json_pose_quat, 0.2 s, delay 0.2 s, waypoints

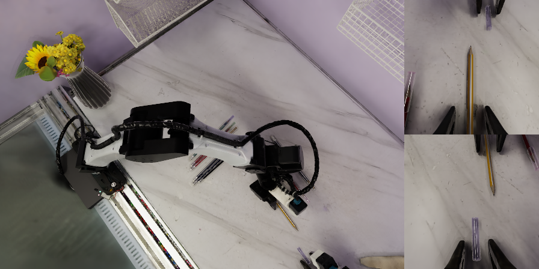R 283 -280 16, 6 71 -70, 99 -10 -1, 28. L 328 -116 14, -8 -69 -72, -99 10 2, 30. Camera 139 -3 779, 19 23 -96, 77 -64 0
{"right": {"position": [0.283, -0.280, 0.016], "rotation": [0.263, -0.686, -0.617, -0.281], "gripper": 0.028}, "left": {"position": [0.328, -0.116, 0.014], "rotation": [0.282, 0.625, -0.686, 0.244], "gripper": 0.030}}

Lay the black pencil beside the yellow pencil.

{"right": {"position": [0.283, -0.280, 0.051], "rotation": [0.263, -0.687, -0.616, -0.282]}, "left": {"position": [0.328, -0.116, 0.074], "rotation": [0.281, 0.629, -0.683, 0.244]}}
